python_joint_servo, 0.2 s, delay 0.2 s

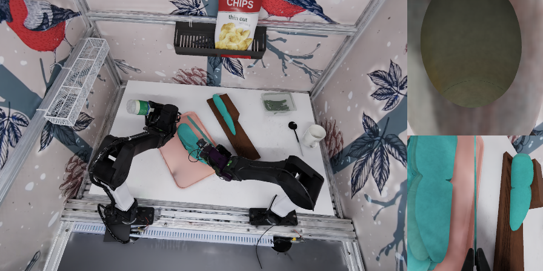R joints 57 90 44 -6 39 -6, 281 -62 85, 77 7 -64, 51 -67 54, 2. L joints -26 101 56 17 -63 102, 441 248 180, 76 61 -21, -51 37 -77, 62. Camera -151 11 969, 50 -2 -87, 0 -100 2
right.servo_j([0.989, 1.570, 0.762, -0.110, 0.674, -0.109])
right.gripper.move(0.002)
left.servo_j([-0.461, 1.760, 0.977, 0.304, -1.095, 1.784])
left.gripper.move(0.062)

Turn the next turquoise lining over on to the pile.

right.servo_j([1.225, 1.823, 0.910, -0.265, 1.056, -0.040])
right.gripper.move(0.001)
left.servo_j([-0.408, 1.693, 0.818, 0.401, -1.077, 1.785])
left.gripper.move(0.022)
